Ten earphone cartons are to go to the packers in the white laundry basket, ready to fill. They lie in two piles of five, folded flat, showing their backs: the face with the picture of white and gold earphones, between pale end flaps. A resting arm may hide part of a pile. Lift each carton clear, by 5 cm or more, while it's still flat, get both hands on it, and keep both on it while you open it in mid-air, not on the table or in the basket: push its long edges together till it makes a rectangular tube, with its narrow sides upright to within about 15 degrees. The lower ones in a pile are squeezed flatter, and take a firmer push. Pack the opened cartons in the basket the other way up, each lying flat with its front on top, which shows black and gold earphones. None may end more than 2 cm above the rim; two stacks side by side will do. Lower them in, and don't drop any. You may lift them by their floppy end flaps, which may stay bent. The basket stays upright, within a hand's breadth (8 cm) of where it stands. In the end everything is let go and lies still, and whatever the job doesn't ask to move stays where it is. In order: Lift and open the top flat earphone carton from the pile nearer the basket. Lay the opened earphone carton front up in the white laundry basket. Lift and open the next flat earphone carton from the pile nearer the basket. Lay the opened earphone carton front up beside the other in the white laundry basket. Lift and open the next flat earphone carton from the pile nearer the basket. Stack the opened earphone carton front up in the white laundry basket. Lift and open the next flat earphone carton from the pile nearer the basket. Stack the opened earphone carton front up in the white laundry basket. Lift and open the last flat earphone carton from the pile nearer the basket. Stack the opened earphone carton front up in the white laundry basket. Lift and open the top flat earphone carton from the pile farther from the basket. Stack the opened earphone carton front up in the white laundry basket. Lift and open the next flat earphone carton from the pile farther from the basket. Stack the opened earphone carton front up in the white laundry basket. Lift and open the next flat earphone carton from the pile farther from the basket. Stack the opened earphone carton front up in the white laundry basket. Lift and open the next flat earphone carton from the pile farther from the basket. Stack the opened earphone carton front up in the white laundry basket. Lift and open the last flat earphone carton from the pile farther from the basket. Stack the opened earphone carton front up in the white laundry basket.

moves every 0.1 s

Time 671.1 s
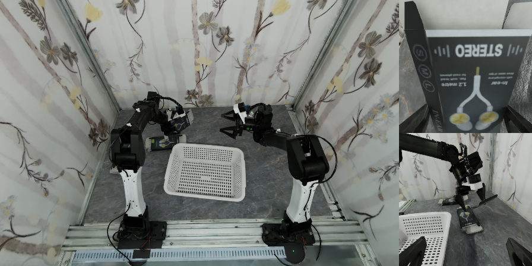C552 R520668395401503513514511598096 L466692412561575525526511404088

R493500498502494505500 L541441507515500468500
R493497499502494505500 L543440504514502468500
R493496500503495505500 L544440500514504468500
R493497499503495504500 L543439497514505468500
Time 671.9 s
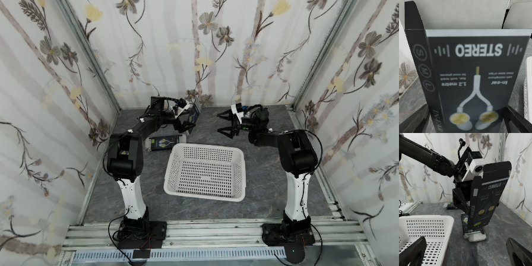C552 R516669396400495505504508600096 L487675410589534530531503405088

R495500500501497502500 L527446486511508477500
R495501500501497502500 L525448484511509478500
R495501500501497502500 L522450483511509480500
R496501500501497502500 L520452482511509481500
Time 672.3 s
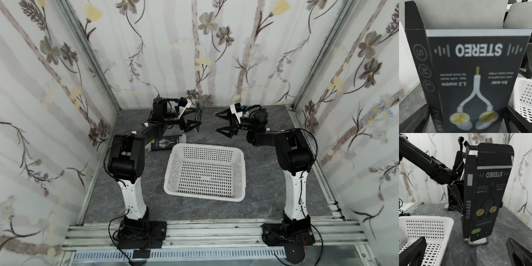C552 R514669397400493502502506600096 L494668406595516526527498404088

R496502499500498502500 L517456481511510483500
R496502499500498502500 L515461481510510485500
R496501499 L513469482509510487500
R496502500500498501500 L511478483507509488500
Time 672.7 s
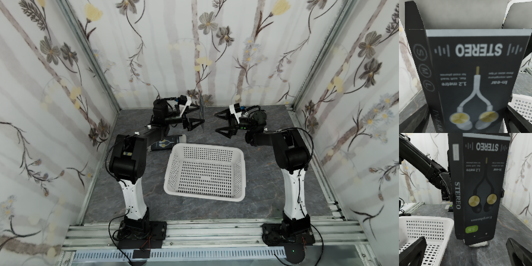C552 R513669397400491500500505600096 L498659402598501519519498402088

R496502500 L510487484505509490500
R496503501500498501500 L508492485503508492500
R496504500 L505493487504508494500
R496504500500498501500 L504493487504507495500
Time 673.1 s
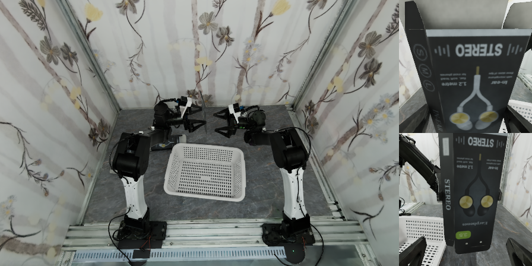C552 R512669397400491499498503600096 L501659399599495511511495401088

R496504500 L502496489504507496500
R496503500 L502499490504506497500
R497503500499499501500 L501501491504506498500
R497504500 L500502492504506498500
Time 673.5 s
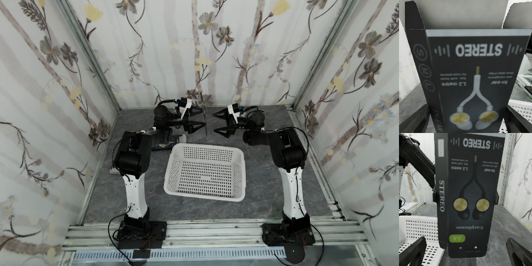C552 R511670397401490497497502600096 L501660397600493505505494400088

R498504500 L500500494504504499500
R499503500 L500498496505503499500
R499502500 L500495497505501499500
R499502500 L500494499506500498500
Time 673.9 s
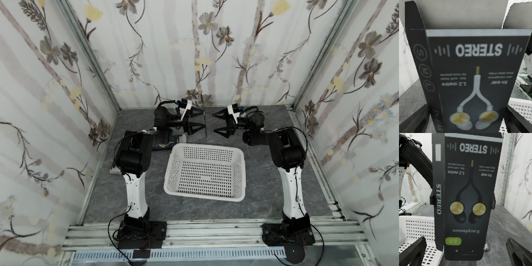C552 R511670397401490497497502600096 L501661396600494502502492400088

R499503501 L500494500506500498500
R499503501 L500494500506500498500
L500495500505500499500
L500496500503500499500
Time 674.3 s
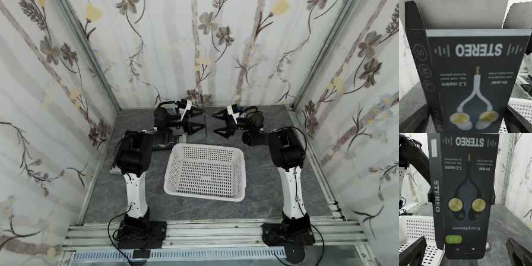C552 R511671397401490497496504600096 L501660395600492502501495400088

L500496501
L500497501
hold
hold
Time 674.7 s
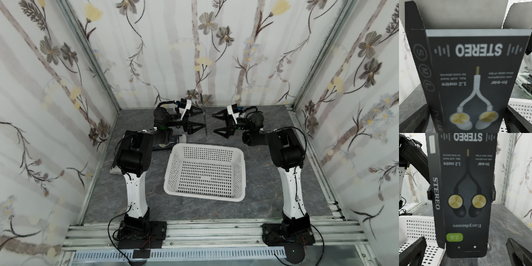C552 R511671397401490497496504600096 L501659395600492501501498400088

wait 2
R496499497499499500500 L503501499
R493499495498498500500 L505501497500501500500
R491499494497497500500 L506501496
R494499496497498500500 L506501496
R495499496497498500500 L506501496500501500500
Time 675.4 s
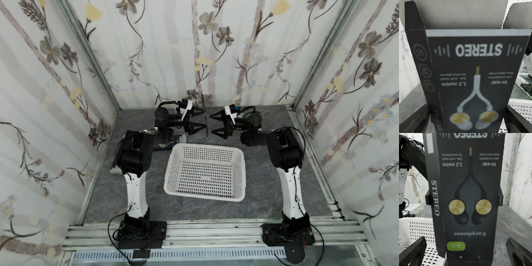C552 R508670395401489494494506600096 L502659395600492500500498400088

R496500496497498500500 L506501496
R494501495496498500500 L506501496499501500500
R495501496497498500500 L505501497
R496502497 L504501498
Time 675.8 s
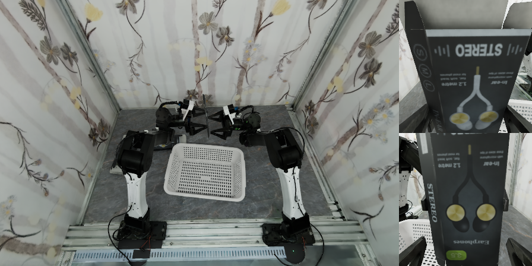C552 R507670394401489493492509599096 L504659394600492499499498400088

R498501499 L503501498
R499501499 L503501498
L502501499
L502501499
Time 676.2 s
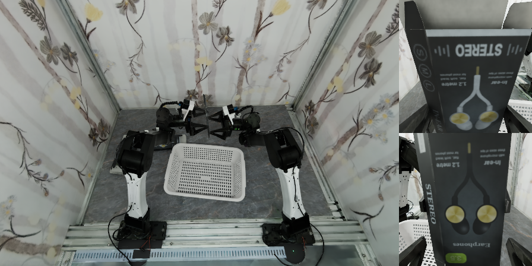C552 R506670394401489492491509599096 L504659393600492498498498400088

hold
hold
R497501498499499500500
R495501496
R494501496
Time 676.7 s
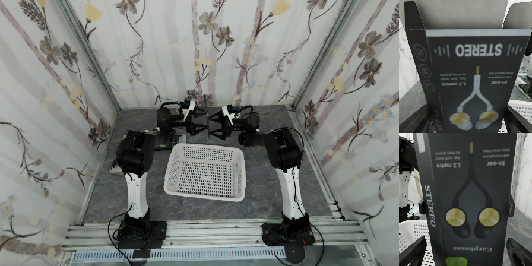C552 R505670393401489491490509599096 L505660394600492499498497400088

R494501495500498500500 L501500498501500500500
R494501495 L502500497501501500500
R495501496 L503499496
R495501496500499500500 L504498495501502500500
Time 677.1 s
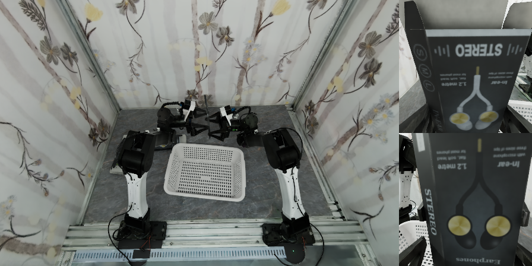C552 R503670391401489489488509599096 L505660393600492498498497400088

R497501498498499500500 L503498496
R499501499496499499500 L502498497
R500501500496500499500 L501498498
L500498499
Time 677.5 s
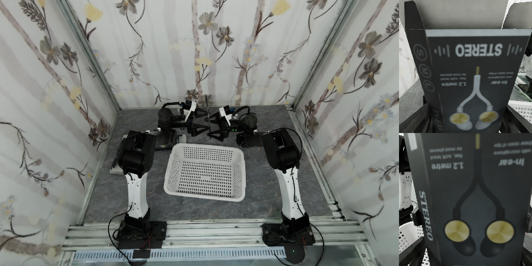C552 R502670391401489489488511599096 L506660393600492498497497400088

L500498499
L500498499
L500499499
L500498499
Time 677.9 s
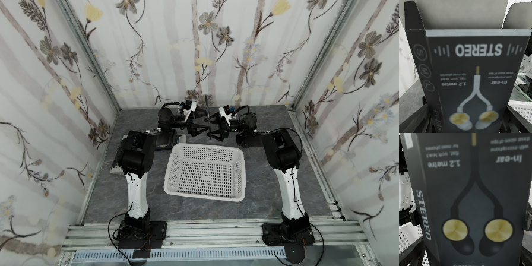C552 R502671391401490489488513598096 L506660393600492498497497400088

L500498499
hold
hold
L500498499
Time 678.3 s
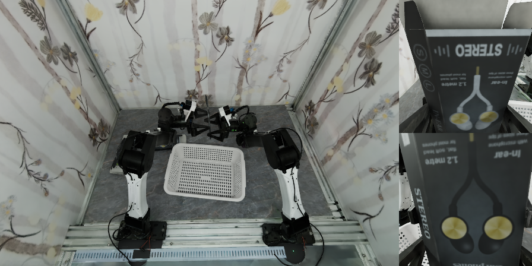C552 R502671391401490489488514598096 L506660393600492498497497400088

R500498499
R500497500
R500497500
R501497500
R500497500501500501466
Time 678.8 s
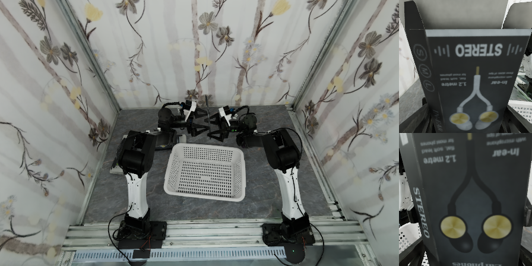C552 R502671391401490489488514598092 L506660392600492497497497400088

R500497499501500501466 L500498499
R499497499500499501475 L501498499500501500481
R498497498501499501493 L502498498500501500481
R498498498503499501493 L502499498500501500490
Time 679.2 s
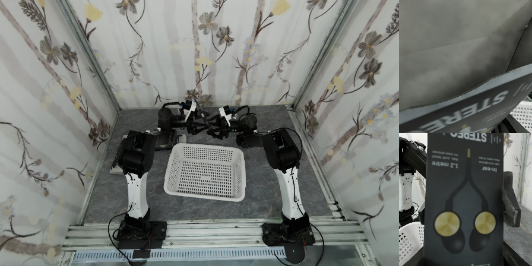C552 R502671391401489489488514598069 L506660392600492497497497400070

R498499499505500501493 L502500498
R498500499505500501490 L502500498
R498500499504500500490 L501500498
R498500499504500500490 L501500498
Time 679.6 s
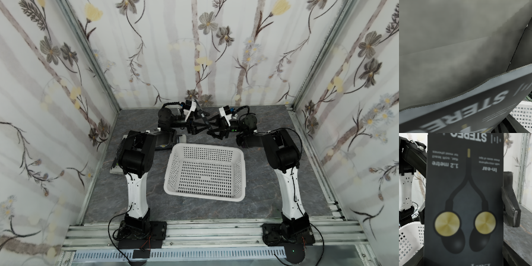C552 R502671391401489489488513598069 L506660392600492497497498400070

R498500499504500500490 L502500499
R498499499503500500490
hold
R499499499
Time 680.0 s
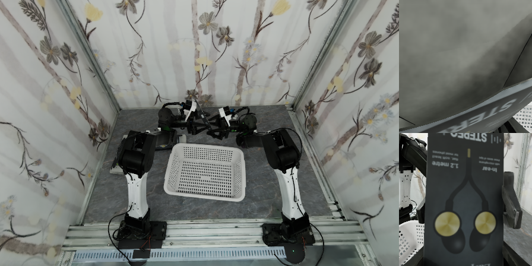C552 R502671391401490489488510599069 L507659392600492496496498400070

hold
R501498500 L498501501
R501498500 L498501501
R501498500 L498501501
L498501501
hold
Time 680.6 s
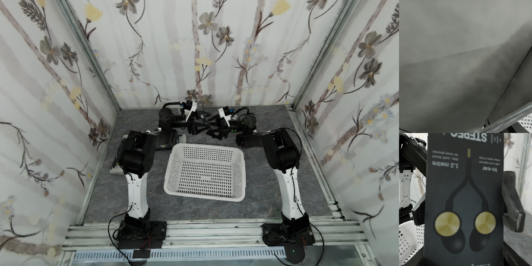C552 R502671391401490489488510599069 L507659392600492496495498400070

L498501501500499500525
L498501501500499500525
R500498498 L487502501500499500514
R500497495500501499490 L477503501
